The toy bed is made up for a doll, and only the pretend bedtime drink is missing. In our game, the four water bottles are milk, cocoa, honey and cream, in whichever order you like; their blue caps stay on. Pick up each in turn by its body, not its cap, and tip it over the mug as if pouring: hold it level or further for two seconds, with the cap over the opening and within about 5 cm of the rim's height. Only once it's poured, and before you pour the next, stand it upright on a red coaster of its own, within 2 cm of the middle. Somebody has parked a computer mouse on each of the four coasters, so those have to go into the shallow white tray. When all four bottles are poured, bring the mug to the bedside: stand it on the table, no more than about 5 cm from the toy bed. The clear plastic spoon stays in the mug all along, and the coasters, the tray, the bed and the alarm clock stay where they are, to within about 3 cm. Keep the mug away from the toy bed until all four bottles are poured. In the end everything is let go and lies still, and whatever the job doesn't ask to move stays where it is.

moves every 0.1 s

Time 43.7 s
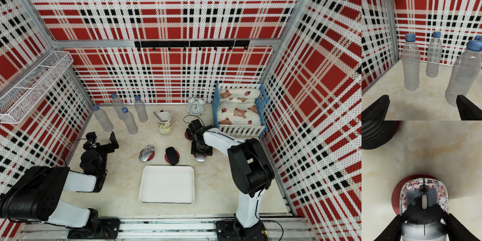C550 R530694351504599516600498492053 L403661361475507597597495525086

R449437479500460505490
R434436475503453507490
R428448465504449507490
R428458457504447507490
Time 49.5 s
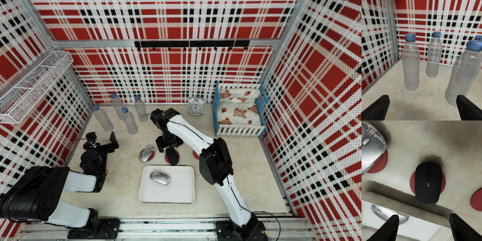C550 R488678348496600498592505540064 L403661361475507597597495525086

R507501504501501497500
R507501504501501497500
R506500504
R504500503
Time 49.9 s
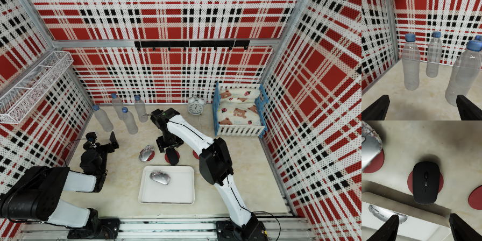C550 R489678348498600498592503539064 L403661361475507597597495525086

R503500503
R501500502
hold
hold
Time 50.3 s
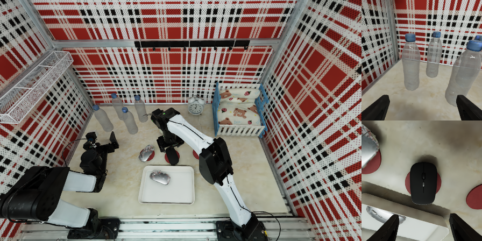C550 R490678349499600499592502539064 L403661361475507597597495525086

hold
R495501505502500503509
R491503510504501504509
R489516513505501505506
R490529514505502505500
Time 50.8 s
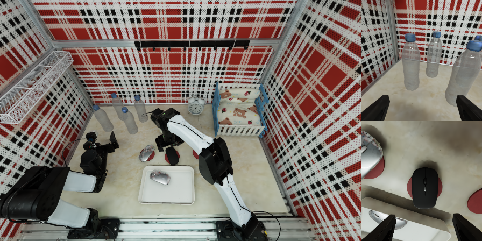C550 R488680351496600502592503539073 L403661361475507597597495525086

R497543506501501502500
R502547500499501500500
R502538499499500500500
R500531498499500500500
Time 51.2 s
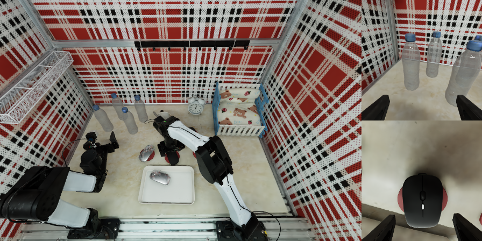C550 R490692350498600499593502538073 L403661361475507597597495525086

R499521499
R499515499500500501500
R500511498
R499507499
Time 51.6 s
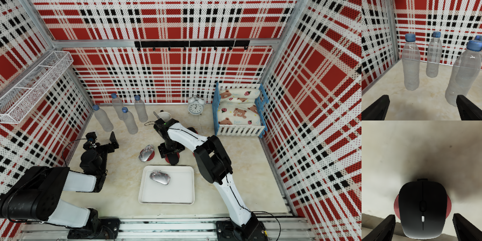C550 R490696350498600499593502538073 L403661361475507597597495525086

R500506498
R500505498
R500505498
R500505498
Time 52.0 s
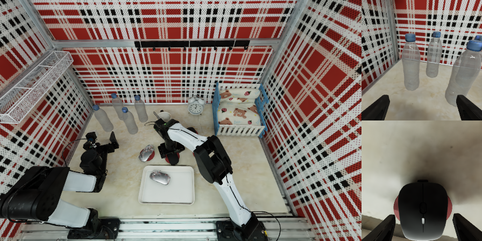C550 R490697350498600499593502538073 L403661361475507597597495525086

R500504498
R500503498
hold
hold
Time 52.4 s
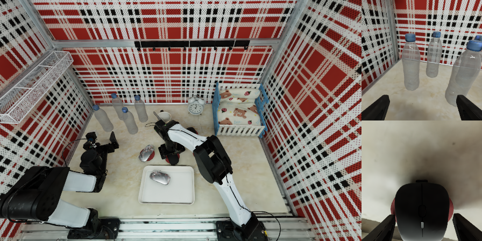C550 R490698349498600499593502537073 L403661361475507597597495525086

R499498500
R499498500
R499498500
R500498500
R499498500
R500498500
R500498500
R499498500
R500498500
R500498500
hold
R500498500
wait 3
R500498500500500500460
R500498501500500500460
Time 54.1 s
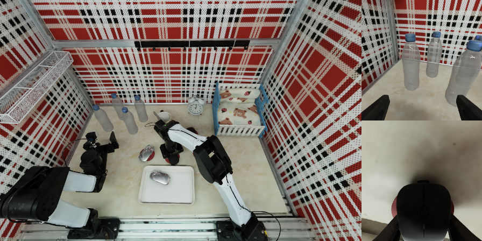C550 R490698349498600499593502537055 L403661361475507597597495525086

R500498501500500500460
R500498501500500500460
R500498501500500499460
R500498501500500499460
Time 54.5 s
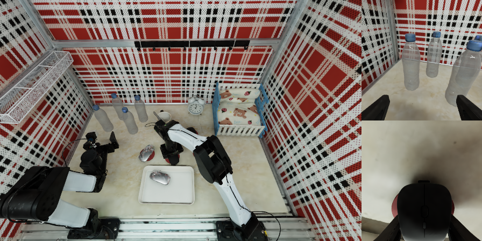C550 R490698349498600498593502537053 L403661361475507597597495525086

R504495496498500498490
R509494490495500496490
R509479490495491497490
R506463494496483499490
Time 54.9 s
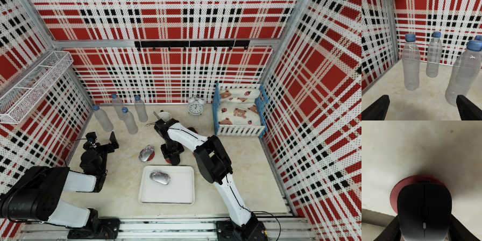C550 R492694347501600495592501540053 L403661361475507597597495525086

R504450500499475504490
R506445503501471507490
R506451487502466509490
R503453473504461510490
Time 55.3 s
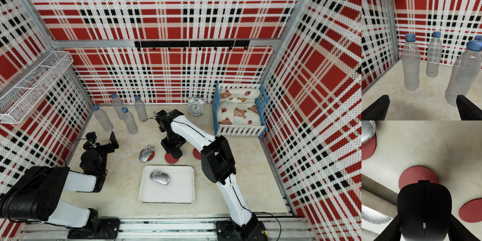C550 R494681349497600496579505562053 L403661361475507597597495525086

R502465446503457510490
R499477428502454509490
R495494418501452508490
R491504419502453509490
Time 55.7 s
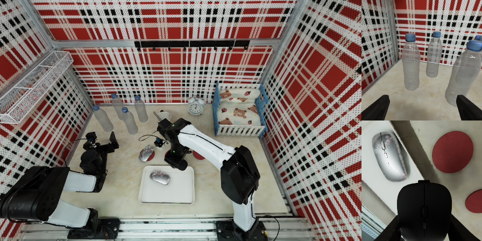C550 R496674326494600492545510589053 L403661361475507597597495525086

R490517429502458509490
R491526437502464508490
R491533458501474507490
R491537474501483506490
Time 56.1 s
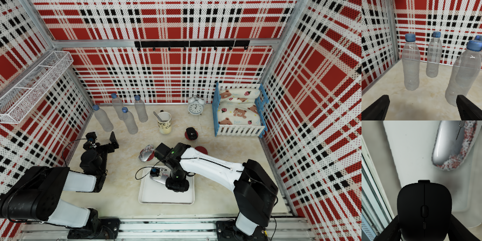C550 R497683305495599488513512598053 L403661361475507597597495525086

R491534489501491506490
R493531495501495505490
R493526497500496504490
R494525496499497503490
